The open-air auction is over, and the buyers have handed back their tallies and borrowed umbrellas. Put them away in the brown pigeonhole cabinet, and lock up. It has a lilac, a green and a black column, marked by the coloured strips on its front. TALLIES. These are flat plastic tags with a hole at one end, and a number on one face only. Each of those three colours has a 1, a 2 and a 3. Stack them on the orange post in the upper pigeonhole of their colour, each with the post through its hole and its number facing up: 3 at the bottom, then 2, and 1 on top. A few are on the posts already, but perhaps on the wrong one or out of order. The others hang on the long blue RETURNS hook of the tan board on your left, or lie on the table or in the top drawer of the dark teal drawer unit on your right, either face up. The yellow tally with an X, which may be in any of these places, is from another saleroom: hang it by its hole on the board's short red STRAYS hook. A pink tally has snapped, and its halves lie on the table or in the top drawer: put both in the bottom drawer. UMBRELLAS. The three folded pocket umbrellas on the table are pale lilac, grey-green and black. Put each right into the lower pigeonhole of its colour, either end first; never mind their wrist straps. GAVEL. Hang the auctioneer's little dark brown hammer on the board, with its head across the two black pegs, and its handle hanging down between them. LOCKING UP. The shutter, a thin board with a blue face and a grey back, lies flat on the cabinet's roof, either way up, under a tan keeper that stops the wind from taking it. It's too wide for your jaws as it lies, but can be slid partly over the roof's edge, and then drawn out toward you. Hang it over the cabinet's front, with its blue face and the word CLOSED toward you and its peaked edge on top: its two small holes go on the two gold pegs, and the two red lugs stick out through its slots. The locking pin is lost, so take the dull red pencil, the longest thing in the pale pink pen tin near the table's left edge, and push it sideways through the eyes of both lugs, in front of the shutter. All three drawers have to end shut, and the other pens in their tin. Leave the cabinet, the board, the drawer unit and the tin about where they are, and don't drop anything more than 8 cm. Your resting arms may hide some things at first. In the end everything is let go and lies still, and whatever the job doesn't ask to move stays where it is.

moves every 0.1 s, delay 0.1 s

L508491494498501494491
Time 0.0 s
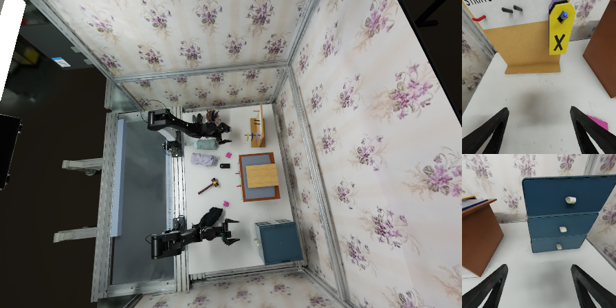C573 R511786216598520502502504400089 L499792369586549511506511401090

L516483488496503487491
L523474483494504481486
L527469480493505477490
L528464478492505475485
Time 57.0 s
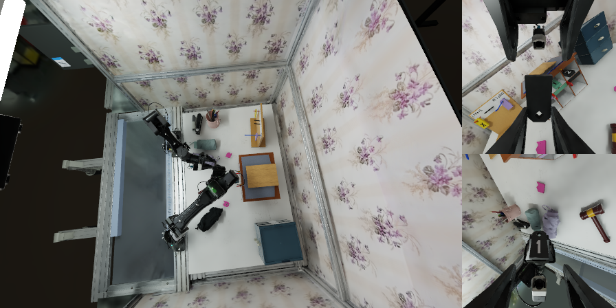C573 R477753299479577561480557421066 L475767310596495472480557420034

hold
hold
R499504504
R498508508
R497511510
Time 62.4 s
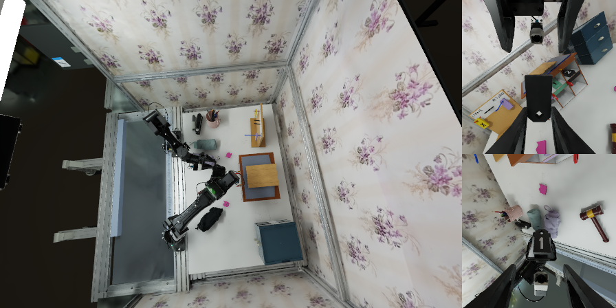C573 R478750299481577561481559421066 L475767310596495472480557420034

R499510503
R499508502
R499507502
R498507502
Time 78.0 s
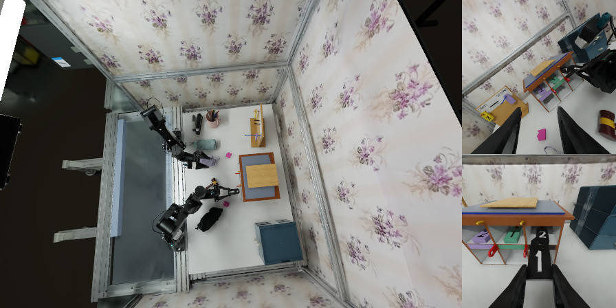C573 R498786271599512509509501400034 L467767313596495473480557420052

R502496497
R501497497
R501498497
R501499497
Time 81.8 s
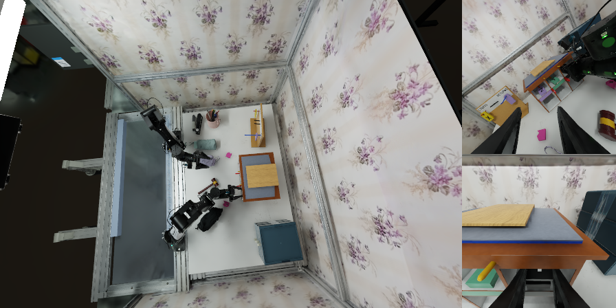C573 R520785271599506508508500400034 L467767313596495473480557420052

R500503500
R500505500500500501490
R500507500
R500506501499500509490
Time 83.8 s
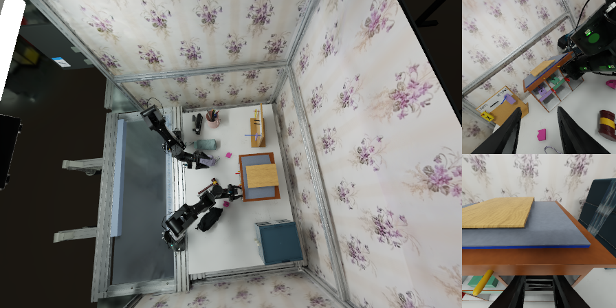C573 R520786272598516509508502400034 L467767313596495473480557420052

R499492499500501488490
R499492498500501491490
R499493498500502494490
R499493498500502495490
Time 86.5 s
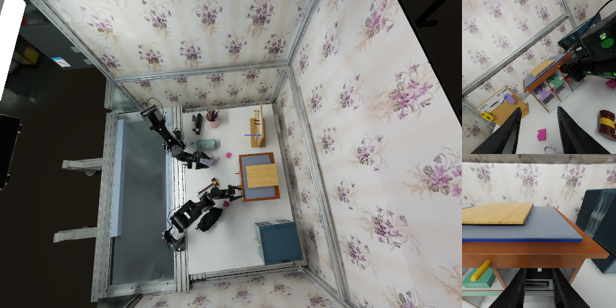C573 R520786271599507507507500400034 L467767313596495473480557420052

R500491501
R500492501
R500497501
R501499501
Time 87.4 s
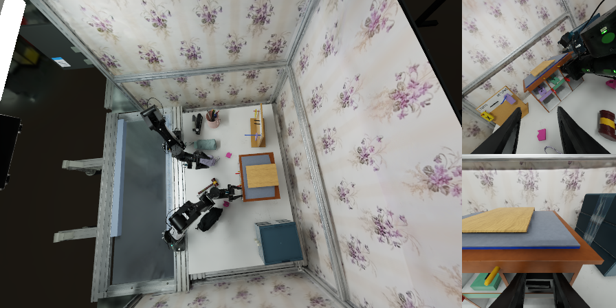C573 R520783272600505508508502400034 L467767313596495473480557420052

R490505496
R490505495
R490504494498501501490
R491503494
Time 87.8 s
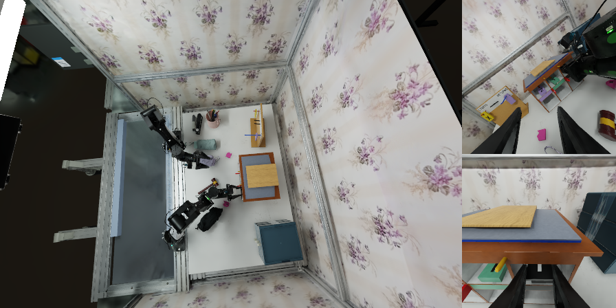C573 R517784272599507509509501400034 L467767313596495473480557420052

R490501494
R489501494
R490502494
R493501494
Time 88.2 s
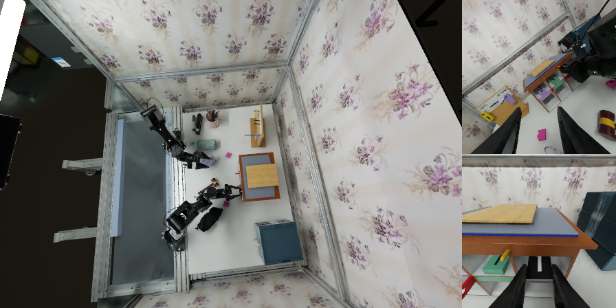C573 R515784272599507510510500400034 L467767313596495473480557420052

R496500494
R497500494
R497500494
R497501494
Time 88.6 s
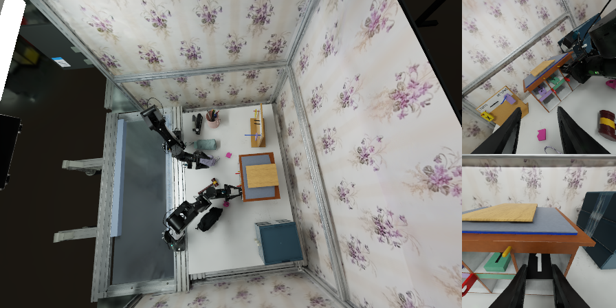C573 R514784272599507509509500400034 L467767313596495473480557420052

R498500496
R499500498
hold
R484501498
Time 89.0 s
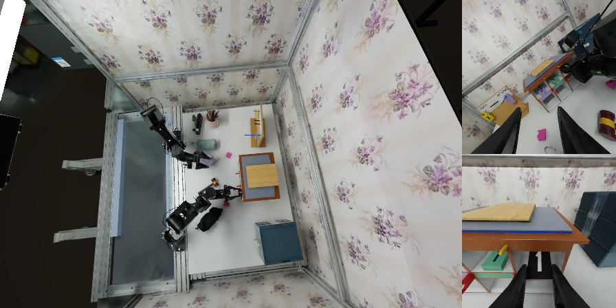C573 R514784271599507508508500400034 L467767313596495473480557420052

R470502497
R467502497
R470499497
R475500495
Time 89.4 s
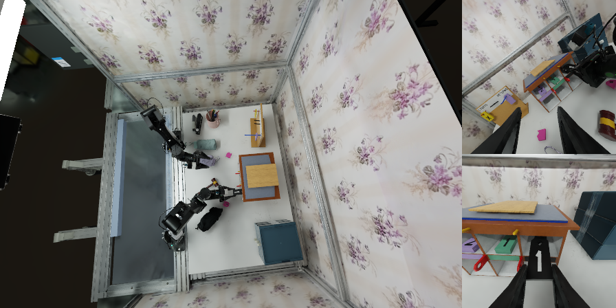C573 R504785271599507510510498401034 L467767313596495473480557420052

R477501495
R480502495
R485501495
R490501496
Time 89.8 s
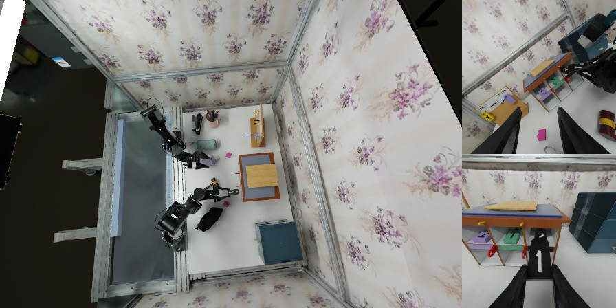C573 R497785270599507510510499401034 L467767313596495473480557420052

R499501497
R505502498
R509502499
R510503501
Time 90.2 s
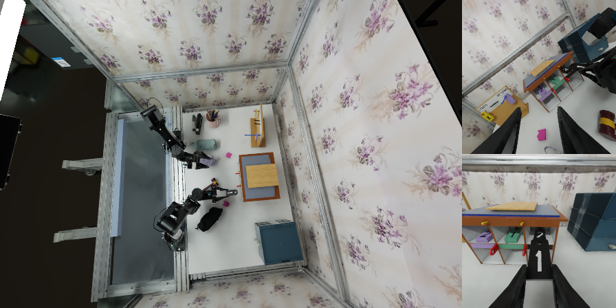C573 R495784270599506509509500400034 L467767313596495473480557420052

R513503502
R511503504
R509504505
R506507505499498502490
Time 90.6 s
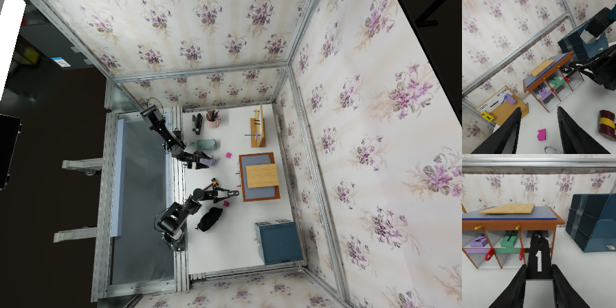C573 R497783269600505507507501400034 L467767313596495473480557420052

R505507505499498502490
R505507505
R505507504
R504507503498499502490
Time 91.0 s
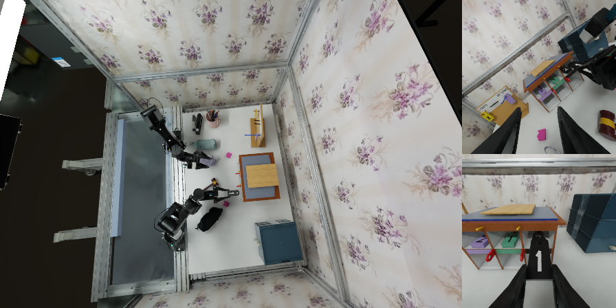C573 R498783270600505508508502400034 L467767313596495473480557420052

R502508502497499502490
R501507501498499502490
R501504501
hold
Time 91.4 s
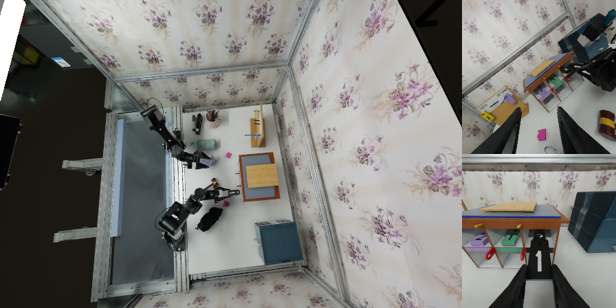C573 R498785270599507509509500400034 L467767313596495473480557420052

hold
hold
hold
R515499501
R529498502500501499490
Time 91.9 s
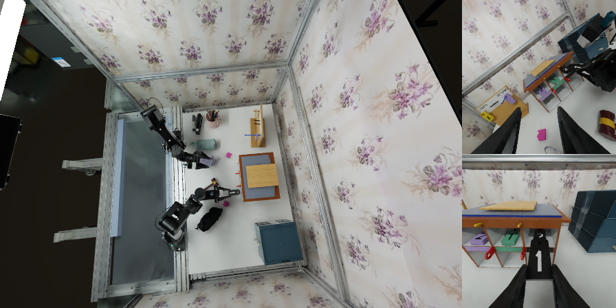C573 R499785270599507509509500400034 L467767313596495473480557420052

R530498502
R527499504
R522500505498498500490
R522501506498497500490
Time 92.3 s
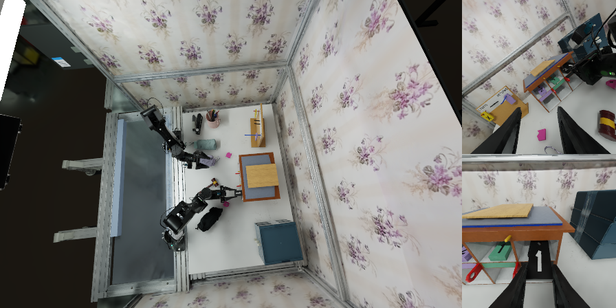C573 R509784270600506506506503400034 L467767313596495473480557420052

R516501504498498500490
R512502504497498500490
R510501505497498500490
R511500504
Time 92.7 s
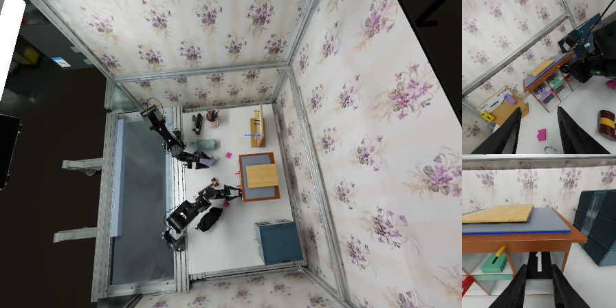C573 R515784271600506507507503400034 L467767313596495473480557420052

R510500502
R509501502
R509501503
R509501503
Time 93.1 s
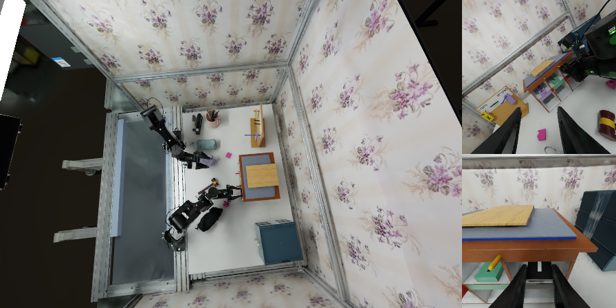C573 R518784271600506507507502400034 L467767313596495473480557420052

R507500502
R504501501
R501501501
hold
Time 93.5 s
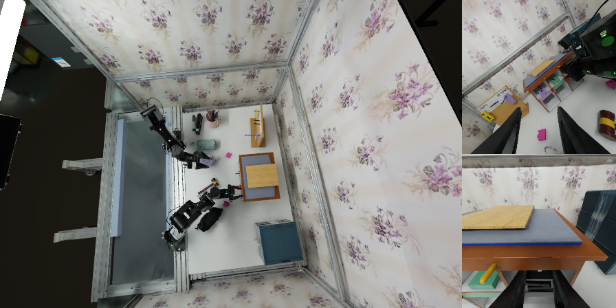C573 R520785272600506508507502400034 L467767313596495473480557420052

hold
R500502501
R500504501
R500506501498499500490
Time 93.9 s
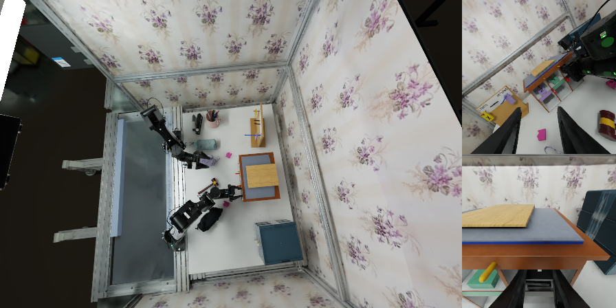C573 R520786272599507508508500400034 L467767313596495473480557420052

R500504501
R501504501499500508490
R501506501499500517490
R500506500498500516490
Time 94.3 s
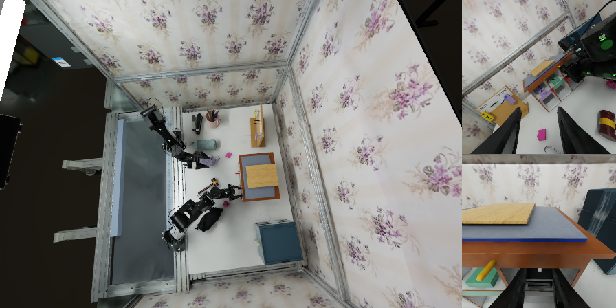C573 R521786272599510508508501400034 L467767313596495473480557420052

R498508499498499513490
R497511499498499508490
R497510498498499506490
R497510498498499506490
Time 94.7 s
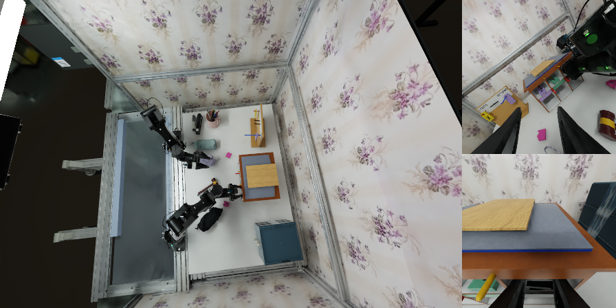C573 R521785273598516508507502400034 L467767313596495473480557420052

R496510498498499505490
R496511498497499505490
R496511498497500504490
R497511498497500504490
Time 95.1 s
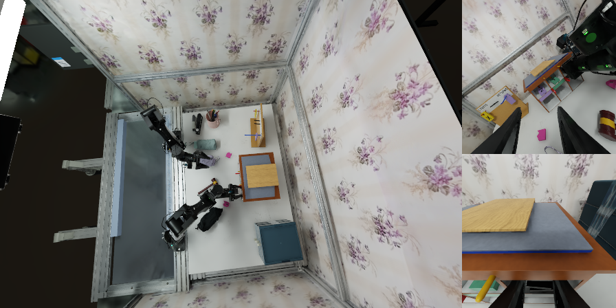C573 R521785272598518508508503400034 L467767313596495473480557420052

R497510498497500503490
R497509499497500503490
R497509499497500503490
R498509498497500502490
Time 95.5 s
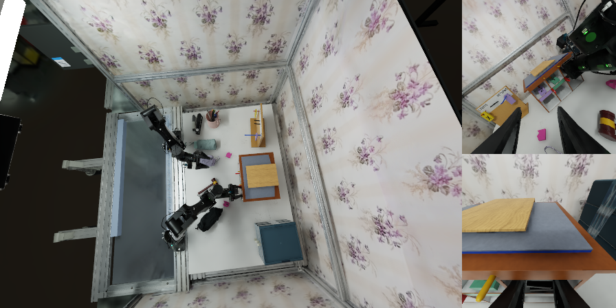C573 R521784272598518508508503400034 L467767313596495473480557420052

R498509498497500502490
R498505498498500497490
R497501498498500491490
R498499497499500488490
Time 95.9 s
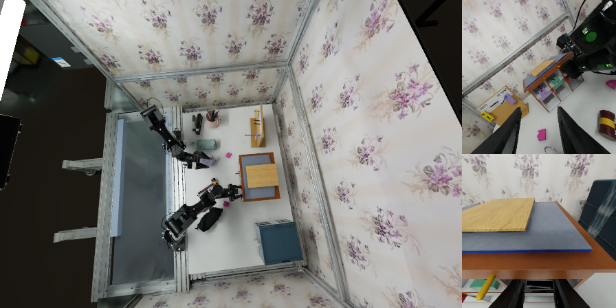C573 R521785272598518509508502400034 L467767313596495473480557420052

R501492499501501485490
R502489499501501488490
R502491499500501491490
R501491499500502494490
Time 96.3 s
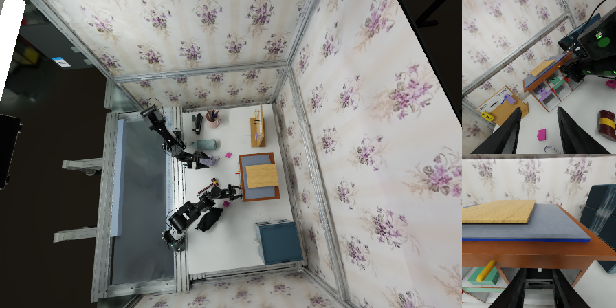C573 R520786272599510510510501400034 L467767313596495473480557420052

R501491499501502495490
R501492498501502495490
R502492498501502495490
R502492498502502495490
